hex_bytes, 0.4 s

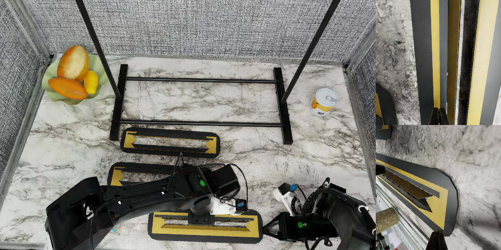R 217 860 164, -69 72 5, 72 69 2, 0. L 48 862 210, 15 99 -1, -4 0 -100, 0. Camera 893, 0 87 50, 100 0 0

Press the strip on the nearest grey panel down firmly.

8047FF8057FD7F77FCFFF8108017FE7FA80E7EFFFF
